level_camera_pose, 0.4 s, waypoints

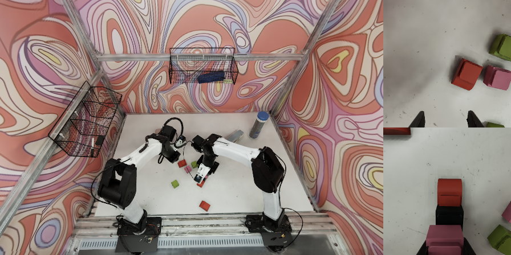R 73 809 350, -8 98 -16, -85 2 53, 31. L -103 791 437, 19 96 21, 74 0 -67, 44. Camera 876, 0 77 64, 100 0 0
R518702338492598484415502553031 L474698359519596521574500433044

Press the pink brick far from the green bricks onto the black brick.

R518703339490598486416499554000 L474698359519596521574500433043
